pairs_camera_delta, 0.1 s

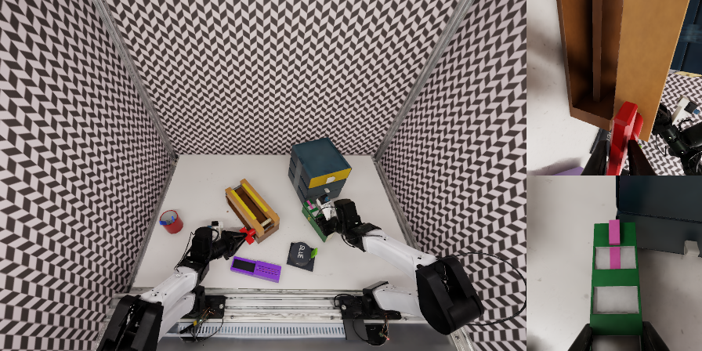R 240 180 900, -31 -1 95, 88 -37 29, 38. L -77 242 846, 75 -19 63, 25 -81 -53, 16. Camera 901, -1 -62 -78

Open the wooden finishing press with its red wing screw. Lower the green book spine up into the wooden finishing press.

R: position x=+2 y=+3 z=+1 rotation rx=-0.7 ry=+0.4 rz=+0.0 grip=-18 | L: position x=+2 y=+2 z=+0 rotation rx=-2.7 ry=+1.3 rz=-1.0 grip=+11
